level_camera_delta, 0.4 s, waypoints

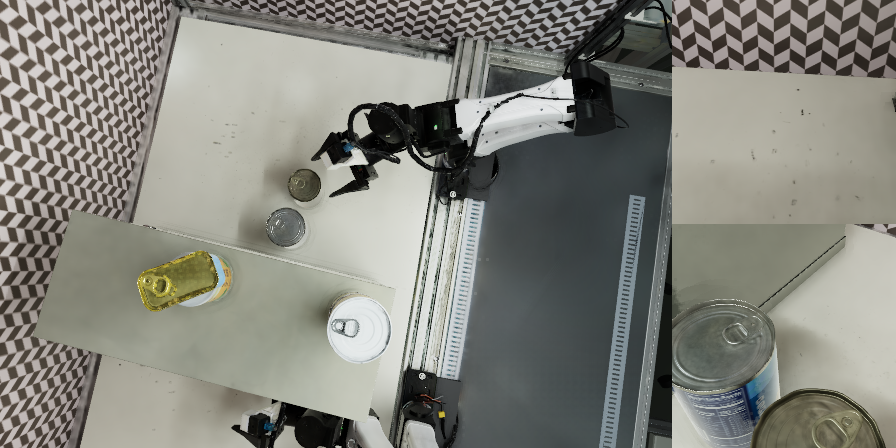R -26 861 184, -83 39 -40, -43 1 90, 78. L -202 918 -280, -98 16 9, 10 0 100, 95. Camera 1038, -1 100 10, 100 1 0

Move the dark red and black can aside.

R511581522502496495501 L500500500500500500500
